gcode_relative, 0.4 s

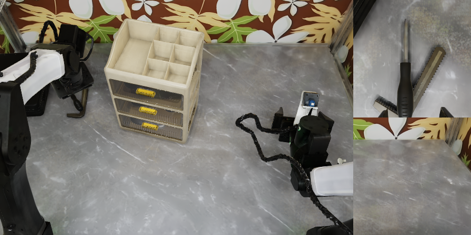R 359 -328 103, 92 -25 -29, -23 -97 10, 95. L 459 303 93, 41 25 -88, 55 -83 2, 42. Camera -125 4 779, 57 0 -82, 0 -100 0

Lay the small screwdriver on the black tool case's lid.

T2 G91 G1 X-0.1 Y0.1 Z-0.5 A0.1 B-0.1 C-0.1 S42.0
